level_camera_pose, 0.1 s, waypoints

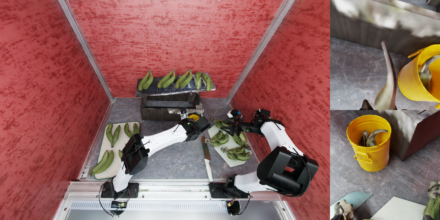R 385 608 380, -63 59 50, 62 0 78, 66. L 130 622 388, -2 69 73, 97 -16 18, 27. Camera 797, 1 77 63, 100 -1 0
R596652345437559550562500578066 L533656347498569573597484518027

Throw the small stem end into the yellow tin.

L545652355501554584599491504017
